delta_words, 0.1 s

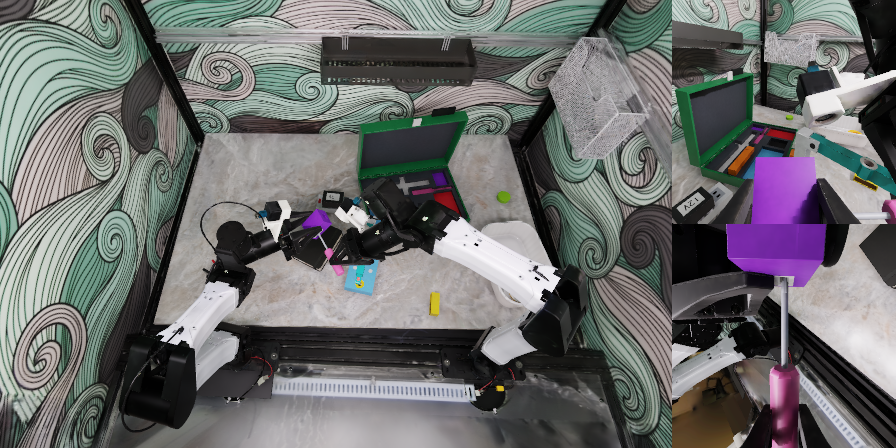R -5 714 325, -76 64 -14, 60 76 26, 17. L -61 704 416, 90 -3 43, 43 -6 -90, 40. Camera 956, -1 86 51, 100 1 0

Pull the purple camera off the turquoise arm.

R right 5 up 3 near 13 tipnear 2 ccw 2 close 16 L left 5 down 2 away 9 tipnear 1 ccw 3 tipleft 1 close 13
